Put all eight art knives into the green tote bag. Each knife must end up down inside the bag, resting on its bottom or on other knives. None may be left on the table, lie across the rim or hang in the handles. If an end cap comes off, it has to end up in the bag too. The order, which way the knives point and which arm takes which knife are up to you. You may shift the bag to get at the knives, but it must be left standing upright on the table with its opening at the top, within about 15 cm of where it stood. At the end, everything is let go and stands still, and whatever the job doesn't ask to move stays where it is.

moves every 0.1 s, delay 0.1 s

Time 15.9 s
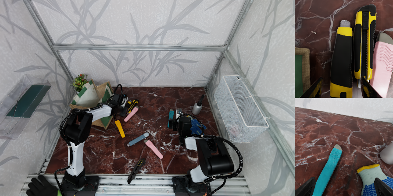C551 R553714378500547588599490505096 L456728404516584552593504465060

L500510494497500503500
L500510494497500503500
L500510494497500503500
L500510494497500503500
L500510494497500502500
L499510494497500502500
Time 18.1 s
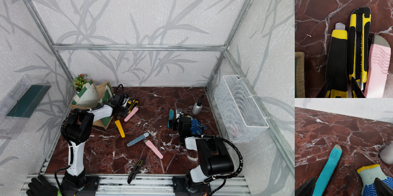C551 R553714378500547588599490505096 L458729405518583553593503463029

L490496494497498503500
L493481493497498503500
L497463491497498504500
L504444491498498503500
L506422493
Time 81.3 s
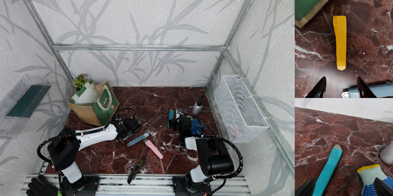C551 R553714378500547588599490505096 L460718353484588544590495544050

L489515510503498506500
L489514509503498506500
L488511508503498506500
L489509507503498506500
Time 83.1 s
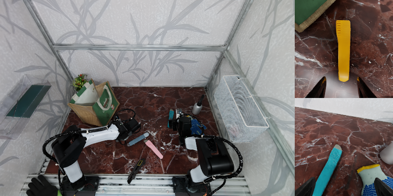C551 R553714378500547588599490505096 L457723356478586546589498546050

L493526514
L498525511
L505516507501502498500
L508510505502502497500
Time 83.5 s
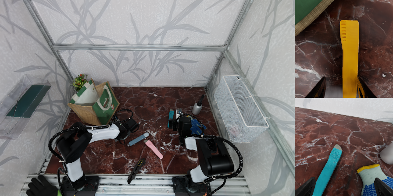C551 R553714378500547588599490505096 L453731359475586545588501547050

L507505503501502497481
L505502502501501498481
L505501501500501498490
L504501500
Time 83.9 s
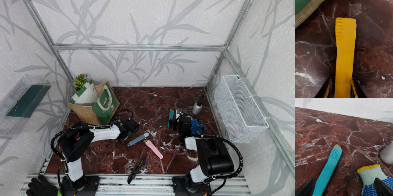C551 R553714378500547588599490505096 L455732360477586546589499546031

L503501500
L503501499
L503501499499500499484
L503501499499500499484
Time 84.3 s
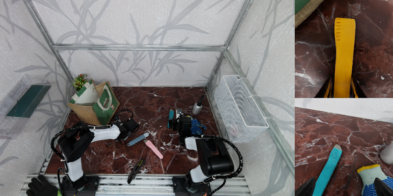C551 R553714378500547588599490505096 L455732360477585547589499546029

L503501499499500499490
L503500499499500499491
L502500499499500499491
L502500499
L502485499
L502470499
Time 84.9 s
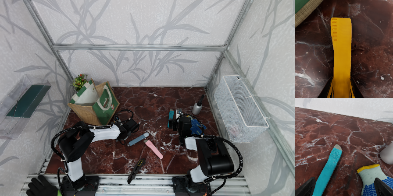C551 R553714378500547588599490505096 L455732360477586546589499546025

L500447501500502499490
L497427504503503499490
L493414509506505500490
L487412511506507501490
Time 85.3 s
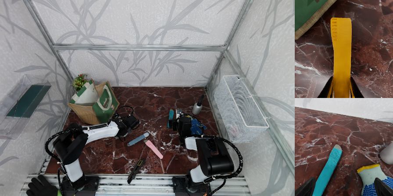C551 R553714378500547588599490505096 L456720361480587545590498544025

L480418511505509504490
L476422511504511506490
L473423513503512506490
L473422515504514505490
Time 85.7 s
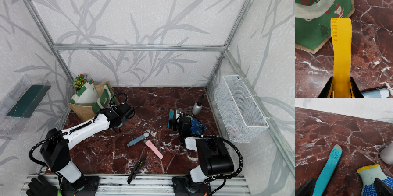C551 R553714378500547588599490505096 L453697366483585550593496537025

L468423516503514504490
L465426515502514503490
L459434515500513502490
L454443514498512502490
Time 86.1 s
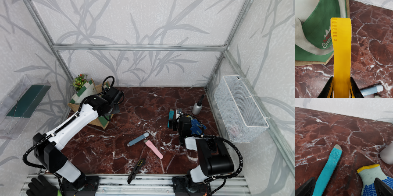C551 R553714378500547588599490505096 L444675373487584553596497528025

L459462509495511502490
L469480505494509502490
L481494502493509501490
L487497502494507501490
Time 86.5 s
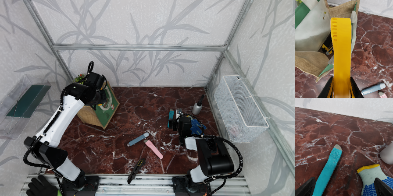C551 R553714378500547588599490505096 L431663378490586551597497523025

L488492504498505500490
L490488504501504499490
L490488504502503499490
L491488505
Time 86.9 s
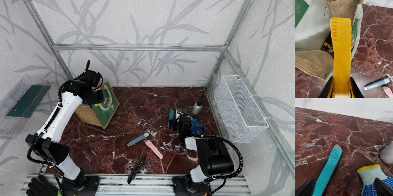C551 R553714378500547588599490505096 L428665378492589545598499519025

L491488506502502500490
L491489506
L493489505
L495490504503501500490
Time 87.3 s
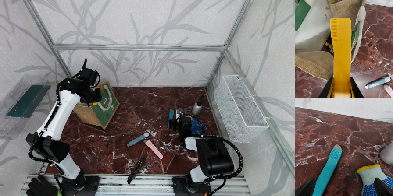C551 R553714378500547588599490505096 L425664379493590543598499518025

L497490503504500500490
L498489504504500500490
L497490504504500500490
L497489504505500500490
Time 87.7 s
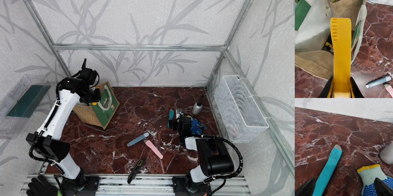C551 R553714378500547588599490505096 L425664379494590542599499517025

L498491504504500500490
L498493503504500500490
L499493503504500500490
L499494502503500500490
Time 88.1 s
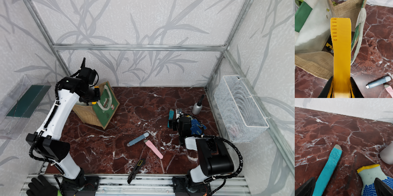C551 R553714378500547588599490505096 L425663380494590544599499517025

L499495501
L499495499
L499496499
L499496499
L499496499
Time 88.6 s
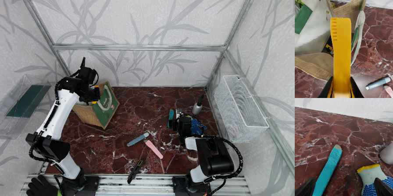C551 R553714378500547588599490505096 L425662380494589545599498517025

L499497499
hold
hold
hold
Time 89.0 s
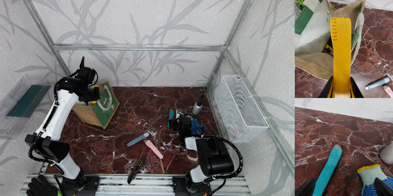C551 R553714378500547588599490505096 L424661380494589546599498517025

hold
L488496507498500500490
L476492515497501499490
L479495515496501499490
L479515514489504499490
L480531512483507498490
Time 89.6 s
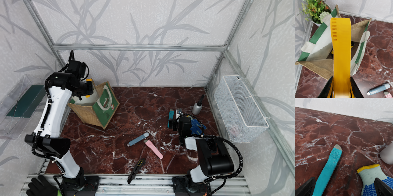C551 R553714378500547588599490505096 L416654385492586550598497520025

L477534515481508496490
L479543512480507495490
L489552506479509494490
L500556500479510493490
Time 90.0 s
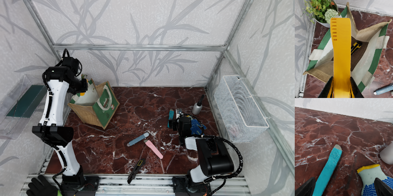C551 R553714378500547588599490505096 L405660391493591540598499519025

L505558502481510492490
L506562505482508491490
L506560507484507492490
L507561510488507492490
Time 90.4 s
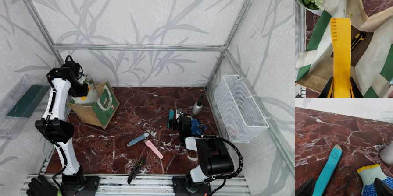C551 R553714378500547588599490505096 L404673391499596526599497512025

L508561510490507492490
L508555508492506492490
L508552509496506492490
L508555509498505492490
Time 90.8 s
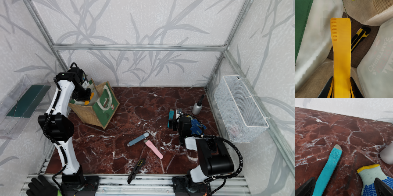C551 R553714378500547588599490505096 L404687393504598518600494507025

L508550506498505492490
L509544508501504493490
L509536511504504494490
L509537508503504495490
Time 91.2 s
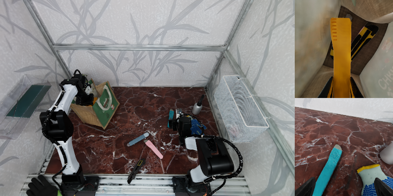C551 R553714378500547588599490505096 L404701394508598516599491504025

L509532506502503496490
L509526506502502497490
L509523505501502497490
L509522502500501497490
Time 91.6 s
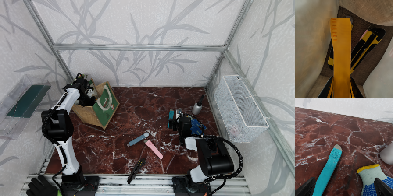C551 R553714378500547588599490505096 L405709396509598519599490502025

L509522501499501497490
L509522499498501498490
L509522498497501498490
L509523498497501498490
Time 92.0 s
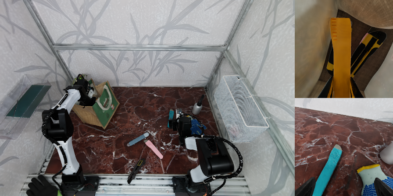C551 R553714378500547588599490505096 L405711398510597522599490502025

L509525497497500498490
L508524496496500498490
L508522495495500498516
L508519494495500498516
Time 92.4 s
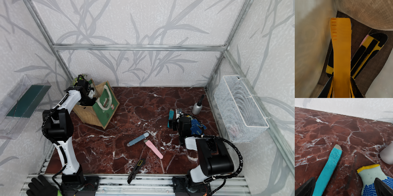C551 R553714378500547588599490505096 L405713399510597524599490501026

L508519494495500498512
L508519493494500497500
L508519491494500497500
L508519491494500497500
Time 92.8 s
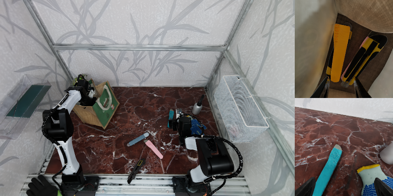C551 R553714378500547588599490505096 L405713399510596525599490501039

L506516492494500498500
L504509496497500498500
L503502498
L502498499
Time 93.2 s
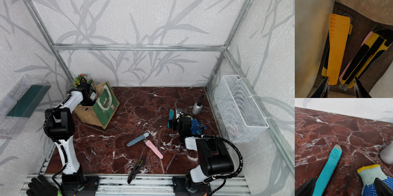C551 R553714378500547588599490505096 L407718397510598520599489502039

L501497499
L500497499
L500498499
L500498499
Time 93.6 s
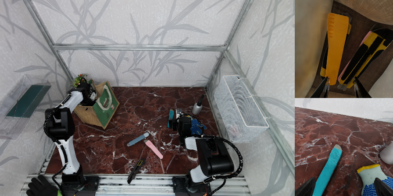C551 R553714378500547588599490505096 L407718397511597519599488502039

L500497500
L499496501
L499496501
L499496501
L500496501
L500482505506499500500
L499467510511498499500
L498451512515496499500
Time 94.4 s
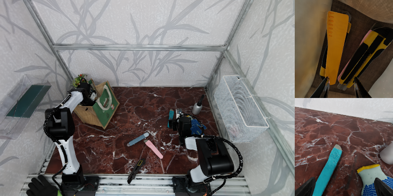C551 R553714378500547588599490505096 L407718397512597520599488502039

L498441513518495498500
L498438511516496499500
L498439510513497499500
L499436508509499500500
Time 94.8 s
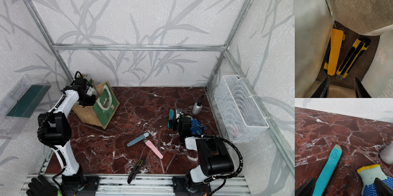C551 R553714378500547588599490505096 L408702399512593534599486503039

L501433503506501500500
L506430493505503501500
L512433483503505502500
L522444469503508503500
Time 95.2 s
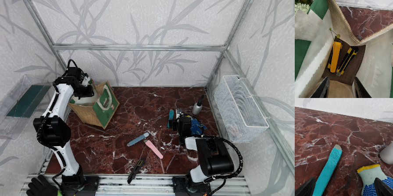C551 R553714378500547588599490505096 L408679402512589543599486502039

L531449460506511504500
L534463457508512505500
L532475460509512505500
L528487468509511505500
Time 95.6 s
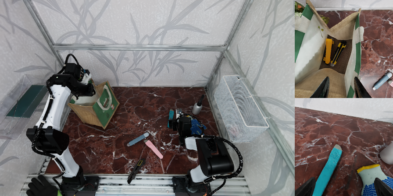C551 R553714378500547588599490505096 L418664389516587547599487490039

L518495486508508504500
L518499491509508504500
L521501490510509504500
L526503483510510504500
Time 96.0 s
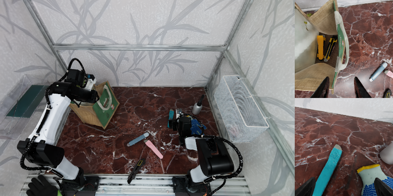C551 R553714378500547588599490505096 L427664379519586548597490480039

L521497489510508503500
L520498491511509503500
L521504491510509503500
L526512485508511503500
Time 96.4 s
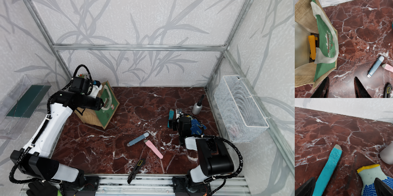C551 R553714378500547588599490505096 L435666371523584550595492469039

L522506490508509502500
L521506492508510502507
L522509492508510501507
L525516487507512502500
